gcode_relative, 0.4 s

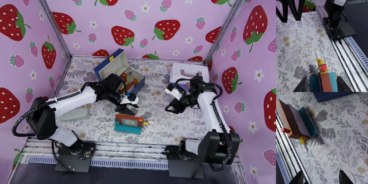R 200 -205 189, 10 63 -77, 77 -54 -34, 52. L 166 -16 199, -26 -81 -52, -95 30 1, 43. Camera -194 -42 911, 56 1 -83, 4 -100 1

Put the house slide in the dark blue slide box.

T1 G91 G1 X24.0 Y-3.4 Z23.3 A-1.8 B-11.3 C-10.1 S51.9
T2 G91 G1 X-2.4 Y21.2 Z-17.1 A13.3 B-3.9 C5.5 S43.8
